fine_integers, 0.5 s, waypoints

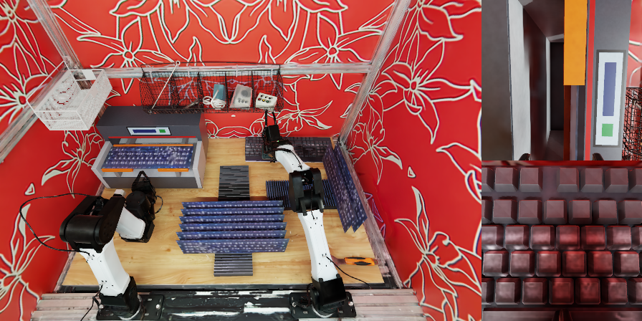R 634 -202 24, 60 -3 -80, -3 -100 1, 0. L 426 334 125, 95 30 -2, 2 0 100, 37. Camera -125 -60 873, 64 1 -76, -1 -100 -2
63437,-20236,2352,29570,-363,9919,0,42645,33425,12539,10684,14504,14239,3668

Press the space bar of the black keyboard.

62620,-20344,1433,29666,-308,9435,0,42616,33358,13793,10368,14201,14450,3686
